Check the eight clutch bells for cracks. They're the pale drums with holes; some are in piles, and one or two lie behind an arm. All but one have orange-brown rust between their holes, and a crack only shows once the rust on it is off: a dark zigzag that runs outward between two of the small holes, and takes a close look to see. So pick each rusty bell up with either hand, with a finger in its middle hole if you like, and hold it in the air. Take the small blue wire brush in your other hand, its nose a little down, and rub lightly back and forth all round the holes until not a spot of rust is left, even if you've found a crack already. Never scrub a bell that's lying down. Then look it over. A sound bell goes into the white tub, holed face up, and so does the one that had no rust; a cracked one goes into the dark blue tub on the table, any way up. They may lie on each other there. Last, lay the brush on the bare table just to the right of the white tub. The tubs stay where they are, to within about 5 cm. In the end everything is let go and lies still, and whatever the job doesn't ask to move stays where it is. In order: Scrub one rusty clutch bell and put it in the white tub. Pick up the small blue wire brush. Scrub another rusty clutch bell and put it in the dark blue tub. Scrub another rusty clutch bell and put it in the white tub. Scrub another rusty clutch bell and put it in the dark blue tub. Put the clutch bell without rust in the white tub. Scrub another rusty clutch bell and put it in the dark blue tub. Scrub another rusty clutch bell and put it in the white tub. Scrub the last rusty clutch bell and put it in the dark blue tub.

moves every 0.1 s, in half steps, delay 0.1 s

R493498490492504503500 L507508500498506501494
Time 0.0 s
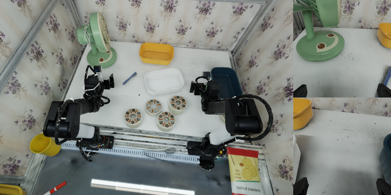C560 R587705394503541591600496498090 L445691399508527596600501491089

R487498482486510508500 L513514498497514502494
R471492459469524515493 L534536495494532505480
R458486442455536523493 L551550493491548509483
R453486425441548528491 L565562488491562511474
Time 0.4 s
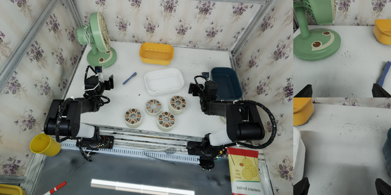C560 R582704391504549587600500496085 L447695399515530594599502484072

R461500408428558530494 L574558486493570510482
R468522390415564529491 L569544487499566508481
R472530375409566528494 L565530490502560506489
R474528368410566525491 L550506501508546504491
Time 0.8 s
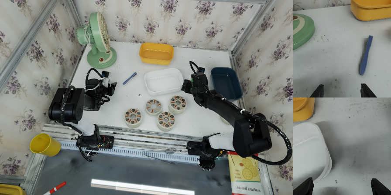C560 R570698383508572569596514475074 L456708396539541582590502456043

R472524365410566525494 L536492506510534503500
R469516365412564524492 L522484506511522502500
R461506368415562526495 L512486506508514501500
R464502378423554523494 L506490505506508501500
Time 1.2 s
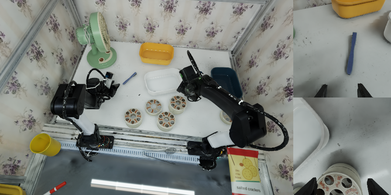C560 R562699369509594533583512445064 L461709395551540576582504443037

R467498389432546519500 L503490508506506501500
R476498412446534514500 L503492508
R483494431460526509500 L501492509
R491494453474516504500 L500494507
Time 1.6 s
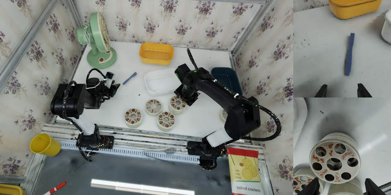C560 R556699357501600505569503427060 L461709395553540575581505441037

R497494468484508502500 L501494504
R499494478487504499500 L501496502
R500494483492502499500
R501494484492502499500
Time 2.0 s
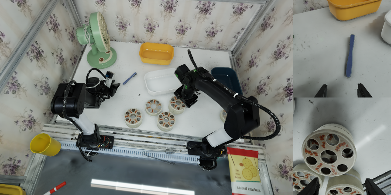C560 R555699354499600499565500424060 L461708396554539575580505440037

R502494486493500497500
R502494489493500497500
R501496492
R501500494
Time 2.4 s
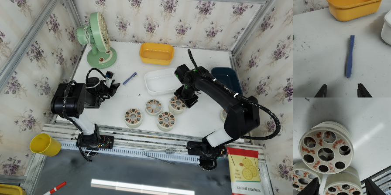C560 R555698353499600497565498424060 L461708396554539575580506440037

hold
hold
hold
hold
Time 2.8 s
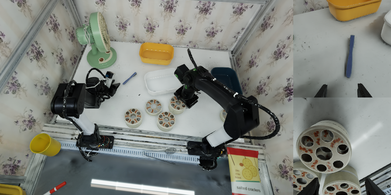C560 R555698352500600495565496424060 L461708396554539575580506440037

R501512504504500502500 L506504505
R502522506507498503500 L513506511497502500500
R504542509514498505500 L527514527497506500500
R507556513519498509500 L540520538496510501500
R504544516521498509500 L553530546496512501500
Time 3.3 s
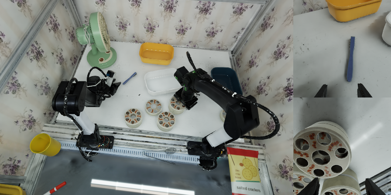C560 R556702351500600495565496424060 L463709399555539574579505438037

R499526526523496511500 L557532548494512502500
R495508528519498509500 L558534550494512502500
R498502524515498507500 L556532551494512502500
R501498514511498505500 L546538541491510501500
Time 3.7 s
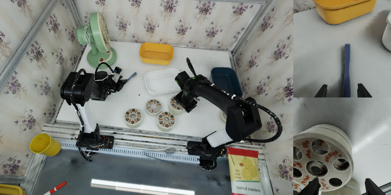C560 R556708352497600501565502424060 L473713408561540568573505432037

R503498510510498503500 L537544528488506501500
R505498506507498503500 L523542511488504501500
R506498505507498503500 L517538503488502501500
R504498505 L510530497490502503500
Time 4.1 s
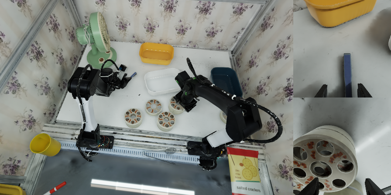C560 R555708353496600503566505425060 L478717414564541565570504429037

R502498503 L508522497491500501500
L505518494491500501500
L504518492491500501500
L504520492491500501500
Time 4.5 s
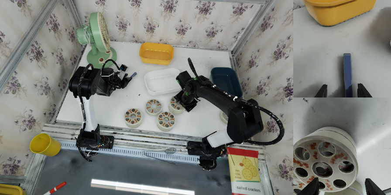C560 R556707354495600505566507425060 L479718414564541565569504428037

L504518492491500501500
L503516493493500500500
L499510496
L499506498
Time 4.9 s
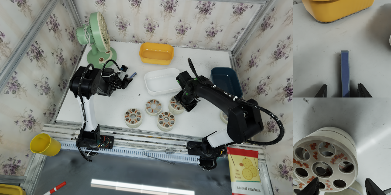C560 R556707354495600505566507425060 L480720414565543563569502428037

hold
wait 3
R501510502495500496500
R502520503491500494500
R502526503488500494500
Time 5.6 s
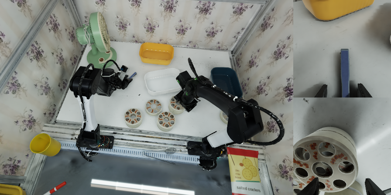C560 R556707354495600505566507425060 L480721413564544563569501428037

R502530503487500492500
R499522506489500495500
R497518507492500496500
R496512508495500496500
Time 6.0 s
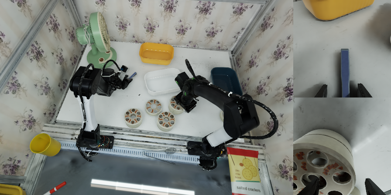C560 R557712353498600498566500425060 L480721413564544563569501428037

R494508509496500498500
R494504509
R494504509
R495502506
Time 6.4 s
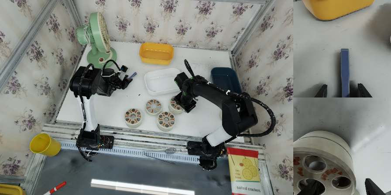C560 R557713353499600497566498425060 L480721413564544563569501428037

R495502506
R495502506
R495502506
R495500506
R496500505
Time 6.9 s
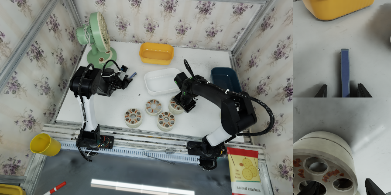C560 R556713354500600496566498425060 L480721413564544563569501428037

hold
hold
hold
hold
R499500498499500498460 L500504497498500501491
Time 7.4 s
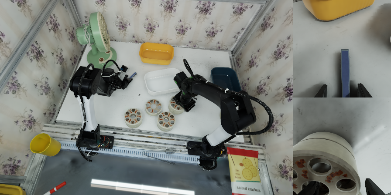C560 R556713354500600496566498425060 L480721414564544563569502428037

R499500498499500498460 L504508495498500501491
R500500497499500498460 L504510495498500501488
R502500499500498500460 L504510495497502500492
R502500499500500500460 L502508496497502500490
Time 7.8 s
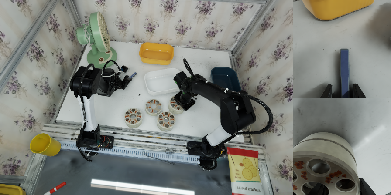C560 R556713354500600496565497424042 L480721414564544563569502428023

L502506496497502500493
L501508494
L503506493
L501506494
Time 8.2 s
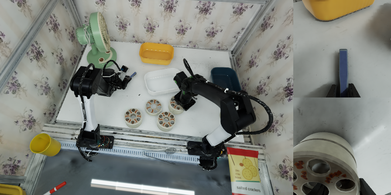C560 R556713354500600496565497424042 L480721414564543563569502428015

L501506494
L503506493496502501486
L503506493496502501486
L501506494496500501491
L501506494496500501491
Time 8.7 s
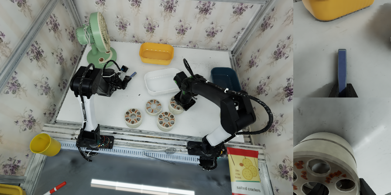C560 R556713354500600496565497424042 L480721414564543563569502428010

L501506494496500501491
R500486497 L501490494
R500472497 L500472493
R500434500500492500490 L497424490
R499396506500486500490 L495378489
R495392524504460502490 L504336482506502501491
R489408540506438505490 L516320474508502501491
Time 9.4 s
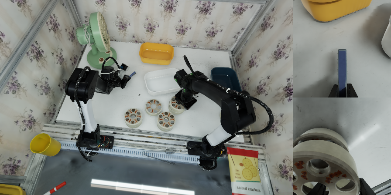C560 R557707354502600492568493427042 L480713411564547560569498428010

R492438540505418504490 L546354444502506503491
R495462538501410502490 L571394417496508508491
R498472541501406502490 L586434396489508513491
R494468546505402504490 L586450394489504515491
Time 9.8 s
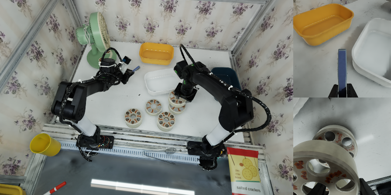C560 R555699358503600493590494456042 L490691400568547556563501422010

R490464551509402506490 L582452399492502516491
R489462553509400506490 L581446404495498514491
R489464553507400507490 L580438413498496511491
R489466550505400506490 L578430417500494510491
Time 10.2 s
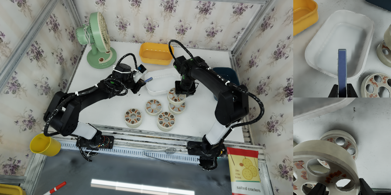C560 R555697364505600494600495501042 L507688378568559543554499416010

R491466549505400506490 L565432433503492508491
R491466546505400506490 L553436450504490505491
R490466544505402506490 L531446475506488501491
R490466541504404505490 L519452492506486498491
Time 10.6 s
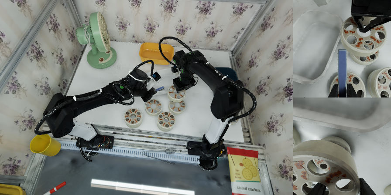C560 R555695371506600497589496546042 L521683362567566536548499412010

R490468534504416505490 L507460510509486496491
R493470527502426506490 L504460519510488493491
R496472518502444506490 L505460521511490492491
R497474512501460504490 L508458521512492489491
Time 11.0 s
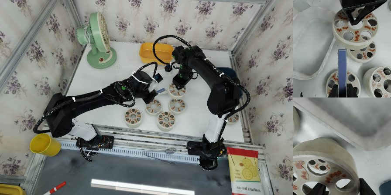C560 R554693376506600499565497576042 L521683360563568537551499414010

R496478508501476504490 L509456523512492489491
R495480506502486506490 L511454522512492489491
R495480504504492505490 L511458519512494489491
R495480504504494505490 L508468514509496491491
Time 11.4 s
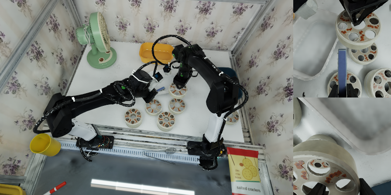C560 R554692377506600499555498584042 L521681361563567539553500415010

R495480504504496505490 L505482506505498494491
R495480504504498505490 L502486503504500495491
R495482504504500505490 L503488500
R496486501 L502490499
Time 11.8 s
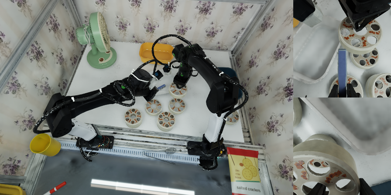C560 R554691377506600500553497585042 L522679363564565542554501416010

R497490500 L500494500
R498492497
R496492498
R497494500
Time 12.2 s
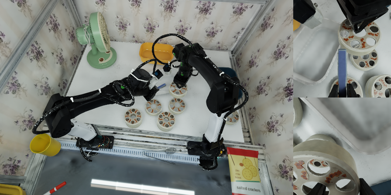C560 R554691377505600500553497585042 L522677363565563543554501416010

R497494500
R497494500
R498494501
R500494500
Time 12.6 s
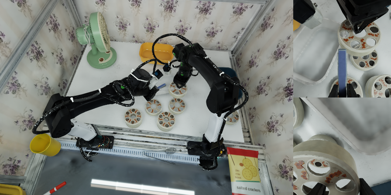C560 R554691377505600499553498585042 L522677363565563543554501416010

R498494501501498502490 L530500528498498501491
R498494501501496502490 L561498557
R498496501501494502490 L585502560
R500498500500492500490 L585516547496502505491
R500500500500492500490 L558524520496504505491
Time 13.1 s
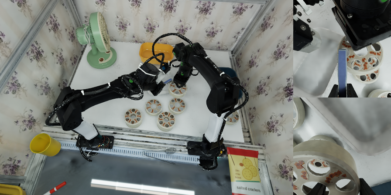C560 R553690377504600500552498585042 L532675370565562543554501416010

L539526506495504506491
L519546496493504510491
L514562499491502514491
L505566506491500514491
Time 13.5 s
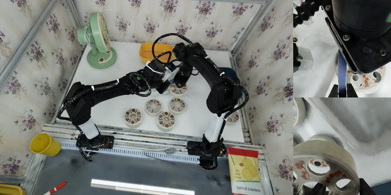C560 R553690377504600500550498587042 L538677372565564542553501415010

L498556514492498513491
L492536520494496509491
L488534521494494509491
L488508511498496504491
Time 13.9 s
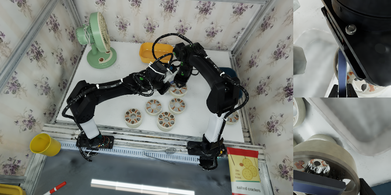C560 R554690377504600500549498587042 L539681373563566541553501415010

L489482498502498499491
L496490481500504500491
L499500468498506501491
L496526481495504506491
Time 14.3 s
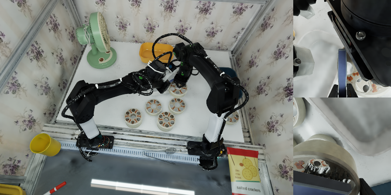C560 R554690377504600500549498587042 L538679374564565542554501416010

L492556496491500514491
L484558512491496514491
L482556520491494514491
L480538517493494510491
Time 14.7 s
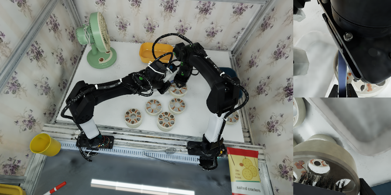C560 R554690377504600500549498587042 L539680373564565541553501415010

L481518511496496505491
L486494501500498500491
L489474495502500496491
R500500500500506500490 L475474469502502496491
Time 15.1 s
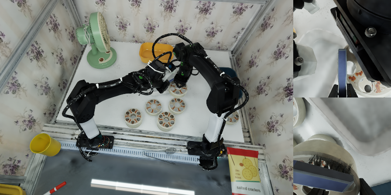C560 R554690377504600500549498587042 L538680375563565542555501416010

R502500499500510500490 L462482441502506499491
R502500499500512500490 L470508438498508504491
R502500499500510500490 L488528449496508508491
R502500499500508500490 L500558473491506514491
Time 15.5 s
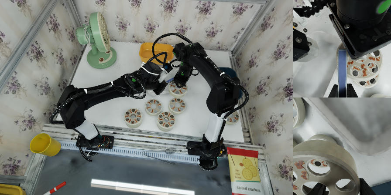C560 R554690377504600500551498586042 L534674369566561543554502416010

R501500502500506500490 L502578479487506517491
R500500503503506500490 L491580484486502518491
L477580489486500518491
L467560495489498513491
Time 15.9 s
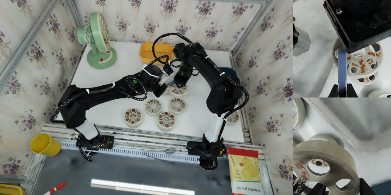C560 R554690377504600500553498585042 L534679368564565541553502415010

L460546496491496511491
R503502498 L473512493495498504491
R502502496 L485484486499500498491
R502502496 L507492483498504501491
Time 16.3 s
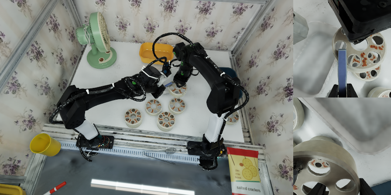C560 R553689378503600501554497584042 L531680367564565541553501415010

R502504496 L524508482498508504491
R502506496 L512538489493504510491
R502506499 L495564496489500515491
R502504499 L472562503489496515491
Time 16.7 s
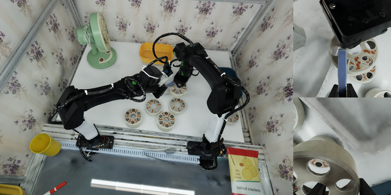C560 R554689377503600501554497584042 L534678366565564540551501414010

L457554502489494513491
L460536499494494509491
L468514496496496505491
L477490492500498500491
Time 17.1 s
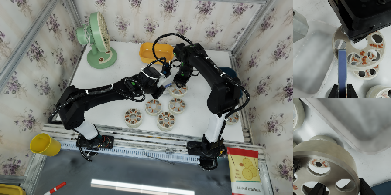C560 R554690377504600501554498584042 L531681366564566540552501415010

L484470494502498496491
R505500496499520498490 L476480473502502496491
R510500493499542498490 L470496455500506500491
R513500488499560498490 L473512435498510504491
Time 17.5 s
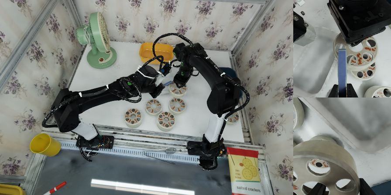C560 R554690377504600500557498582042 L529675365567561542552501415010

R517500486500570500490 L481522425496514505491
R513496491500552500490 L489528444496510508491
R506494498503534500490 L488532469496506508491
R501496502503518500490 L489530491496500508491
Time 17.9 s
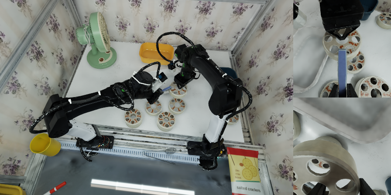C560 R556690375504600498577498564042 L528673355571559538547501411010

R500496503503510500490 L489532495494500509491
R500496503503506500490 L489528495496500508491
L489526495496500508491
L491526494496500508491
